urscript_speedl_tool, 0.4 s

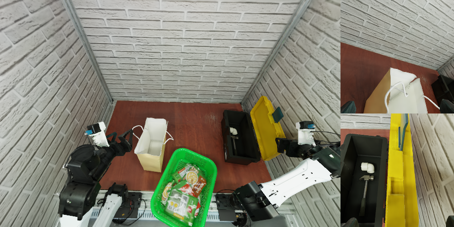R 544 546 290, 20 59 78, 98 -15 -14, 87. L -190 498 291, 27 21 94, 87 -47 -14, 88. Camera 890, 1 78 63, 100 -2 0

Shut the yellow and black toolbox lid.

speedl(in_tool([-0.038, 0.008, 0.057, -0.02, -0.01, 0.02]), a=5) # right
rq_move(4) # right
speedl(in_tool([0.000, 0.000, 0.000, 0.00, 0.00, 0.00]), a=5) # left
rq_move(0) # left
